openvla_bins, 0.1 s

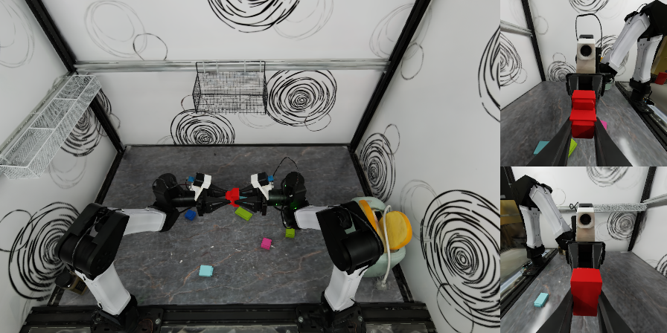R -37 101 796, -100 0 -2, -1 -75 66, 31. L -76 101 795, 100 -2 3, 3 76 -65, 31. Camera 881, 1 -64 -77

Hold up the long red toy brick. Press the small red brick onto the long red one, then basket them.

129 127 129 128 129 129 153 126 128 128 128 127 127 0
